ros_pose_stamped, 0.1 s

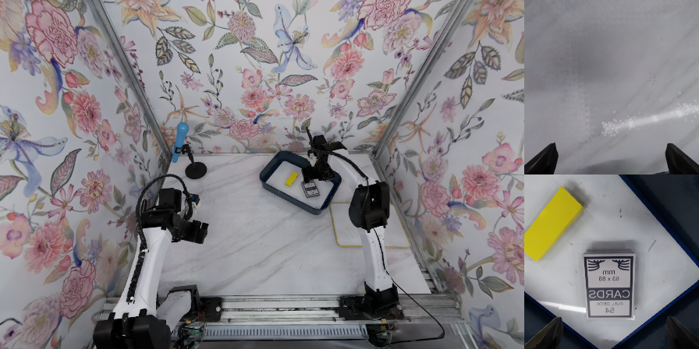R 494 -175 97, 21 3 -98, 19 -98 0, 85. L 218 310 163, 33 -8 -94, -23 -97 0, 92. Camera -124 61 886, 64 0 -77, -1 -100 -1
right_pose: {position: {x: 0.4936, y: -0.1750, z: 0.0968}, orientation: {x: -0.990, y: -0.093, z: -0.106, w: 0.008}}
right_gripper: {position: 0.0855}
left_pose: {position: {x: 0.2183, y: 0.3096, z: 0.1626}, orientation: {x: 0.978, y: -0.114, z: 0.172, w: 0.020}}
left_gripper: {position: 0.0918}

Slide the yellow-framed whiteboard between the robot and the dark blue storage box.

right_pose: {position: {x: 0.4949, y: -0.1829, z: 0.1028}, orientation: {x: -0.990, y: -0.094, z: -0.105, w: 0.009}}
right_gripper: {position: 0.0856}
left_pose: {position: {x: 0.2181, y: 0.3093, z: 0.1627}, orientation: {x: 0.978, y: -0.114, z: 0.172, w: 0.020}}
left_gripper: {position: 0.0921}
